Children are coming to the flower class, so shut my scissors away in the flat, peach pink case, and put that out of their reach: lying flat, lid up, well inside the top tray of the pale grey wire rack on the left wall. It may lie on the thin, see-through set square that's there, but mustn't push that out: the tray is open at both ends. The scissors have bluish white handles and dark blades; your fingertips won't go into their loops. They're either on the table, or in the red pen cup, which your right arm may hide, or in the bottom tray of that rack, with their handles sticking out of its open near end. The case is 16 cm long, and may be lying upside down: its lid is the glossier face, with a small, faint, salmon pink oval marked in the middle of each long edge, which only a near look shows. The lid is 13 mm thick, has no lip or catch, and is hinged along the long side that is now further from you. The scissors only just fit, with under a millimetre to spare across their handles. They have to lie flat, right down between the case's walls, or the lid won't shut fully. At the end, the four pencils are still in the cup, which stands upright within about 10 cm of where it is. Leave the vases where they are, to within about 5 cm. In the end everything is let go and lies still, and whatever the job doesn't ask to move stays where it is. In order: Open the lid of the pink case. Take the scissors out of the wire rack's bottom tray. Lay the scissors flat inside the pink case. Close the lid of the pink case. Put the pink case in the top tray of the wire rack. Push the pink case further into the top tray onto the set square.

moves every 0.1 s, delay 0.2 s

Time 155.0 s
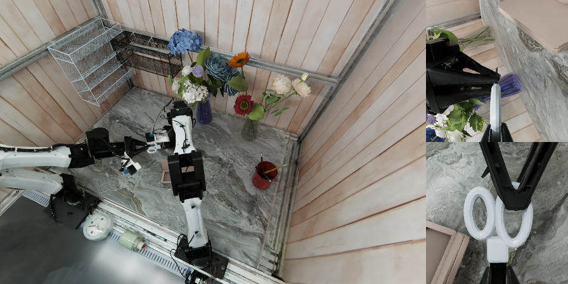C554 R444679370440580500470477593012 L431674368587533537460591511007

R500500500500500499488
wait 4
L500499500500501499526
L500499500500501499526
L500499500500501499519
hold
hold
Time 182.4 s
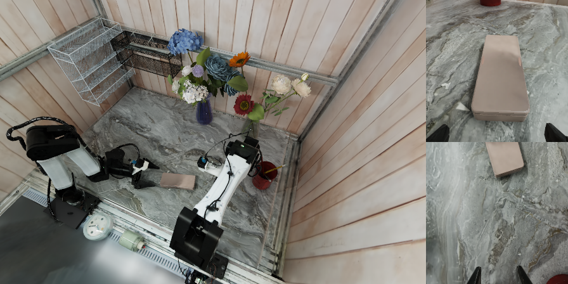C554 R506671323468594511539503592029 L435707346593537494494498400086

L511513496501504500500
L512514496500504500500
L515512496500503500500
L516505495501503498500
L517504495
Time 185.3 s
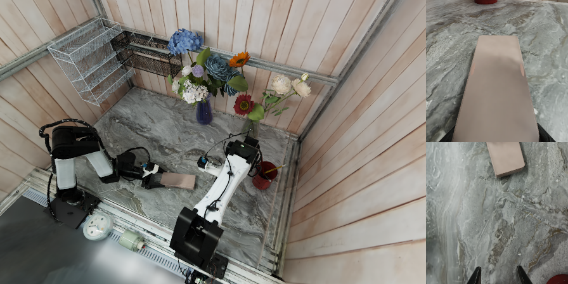C554 R506671323468594511539503592029 L445712344593536491491499400064

L493456503500498501490
L477443511500492500490
L463440519501487498490
L450455524499483501490
L445467527497481505490
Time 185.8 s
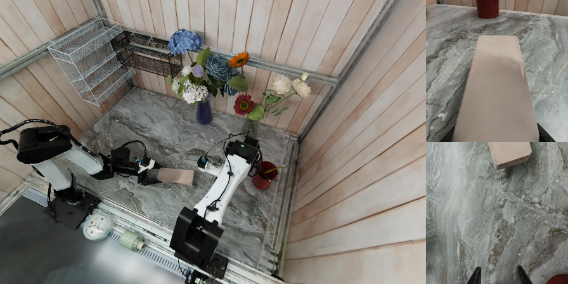C554 R506671323468594511539503592029 L444701345593535492492500400064

L445468526496481505490
L445467525495481505490
L444470523494482506490
L445470523493482506490
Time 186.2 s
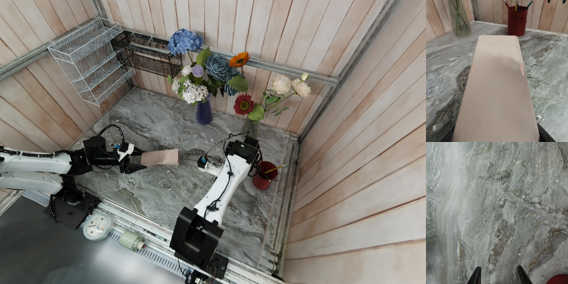C554 R506671323468594511539503592029 L429681353595529511511503401064

L447463522494483504490
L449459518496485502490
L450457515497487501490
L451456513498488501490
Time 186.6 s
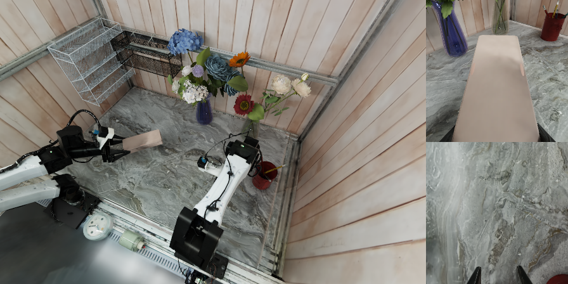C554 R506671323468594511539503592029 L408667365588532536538501407064

L451454512499488500490
L452451510500489499490
L453452508501490499490
L454454508501491499490
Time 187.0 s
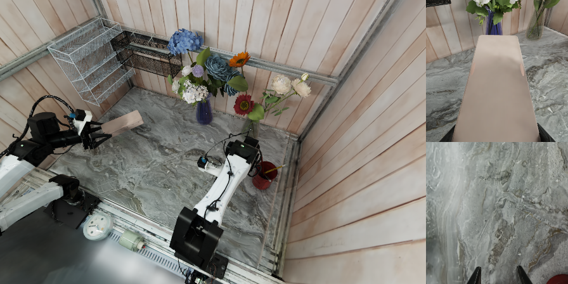C554 R506671323468594511539503592029 L392655373578534552556500417064

L454458507501492498490
L454459507502492498490
L462464503503494498490
L471467500504496499490
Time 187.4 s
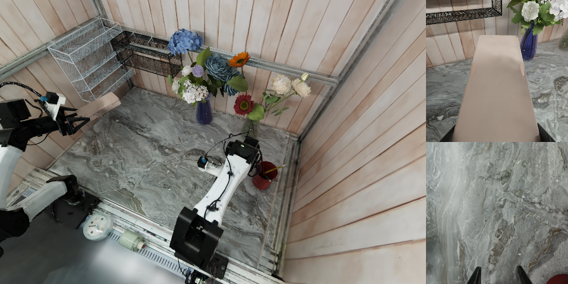C554 R506671323468594511539503592029 L370639382562534570575499434064

L476470499505497499490
L486476497505500499490
L483476498505498499490
L480474500505497499490
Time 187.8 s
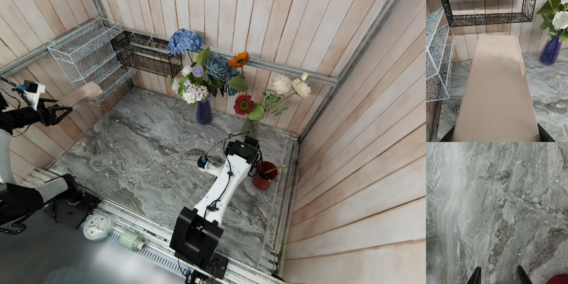C554 R506671323468594511539503592029 L357633386554535577582498443064

L473470503506494499490
L481474501506497499490
L482475501505497499490
L480472502506496499490
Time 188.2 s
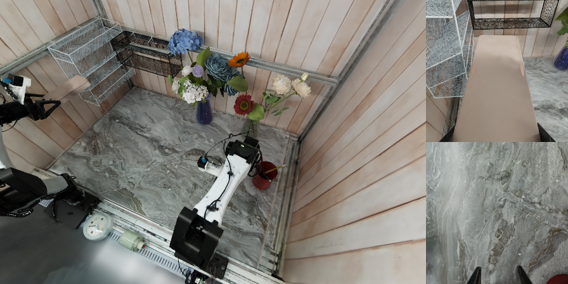C554 R506671323468594511539503592029 L346627389545535582588499453064

L474469504506494499490
L481474503506496499490
L485475502505497499490
L488477501505497500490
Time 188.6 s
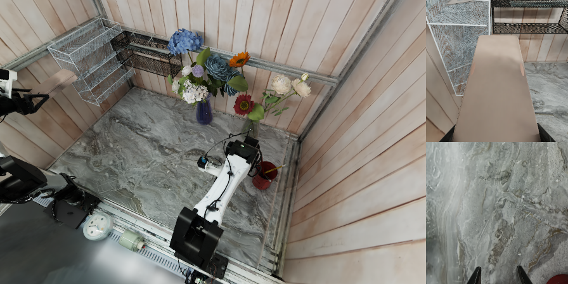C554 R506671323468594511539503592029 L336623392537534586592499461064

L487476501506497500490
L489479501505497500490
L491480501505498500490
L493480500505498501490
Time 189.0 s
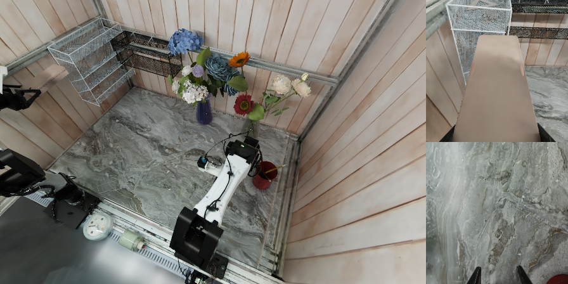C554 R506671323468594511539503592029 L330620393532533589594499466064

L494481499505498501490
L494482499505499502490
L494482500505498502490
L493483500505498502490
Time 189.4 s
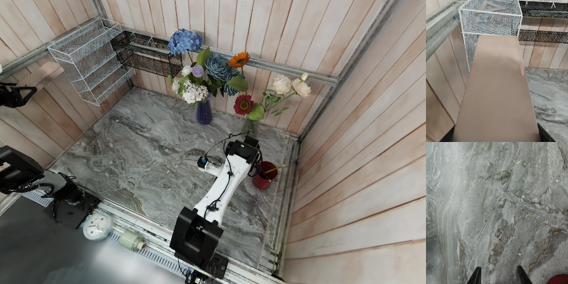C554 R506671323468594511539503592029 L327618394530533590595498469064

L496484499505499502490
L497484498505499502490
L499485497504500502490
L501486497504500502490
